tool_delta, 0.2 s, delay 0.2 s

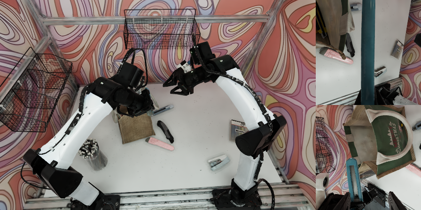R 47 492 486, -76 63 15, 63 77 -4, 50. L -29 520 400, 49 81 33, 82 -56 14, 14. Camera 827, 0 78 62, 100 0 0

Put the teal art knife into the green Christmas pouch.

R538548523480514519501 L548475496520511480486
